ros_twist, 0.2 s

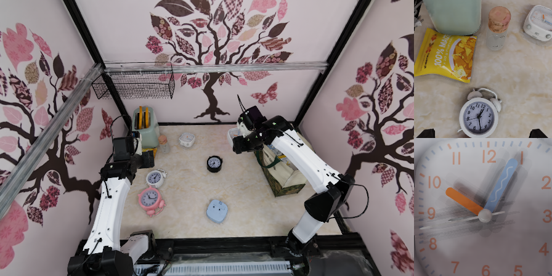R 341 -99 269, 35 21 -91, 25 -96 -13, 68. L 317 333 250, 69 4 -72, 6 -100 0, 70. Camera -116 60 891, 64 -1 -77, -2 -100 -1

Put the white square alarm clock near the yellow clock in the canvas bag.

right_twist: {linear: {x: 0.018, y: -0.129, z: 0.043}, angular: {x: 0.01, y: -0.02, z: 0.02}}
right_gripper: {position: 0.043}
left_twist: {linear: {x: 0.000, y: 0.000, z: 0.000}, angular: {x: 0.00, y: 0.00, z: 0.00}}
left_gripper: {position: 0.070}
